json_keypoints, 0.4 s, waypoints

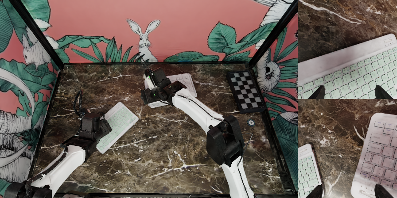R 472 47 98, 37 42 -83, 43 -87 -25, 67. L 326 274 62, 61 5 -79, 44 -86 28, 66. Camera 38 31 865, 48 2 -88, 0 -100 -2
{"right": {"points": [427.5, -3.0, 197.5, 453.7, 85.1, 109.1, 490.9, 9.9, 87.6]}, "left": {"points": [253.3, 267.2, 156.8, 345.0, 236.7, 73.6, 307.4, 310.4, 49.8]}}

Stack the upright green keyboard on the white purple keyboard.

{"right": {"points": [410.2, 57.0, 181.7, 429.9, 149.2, 95.8, 475.4, 78.9, 74.3]}, "left": {"points": [234.4, 277.0, 148.1, 323.9, 268.5, 57.7, 266.3, 329.1, 36.2]}}
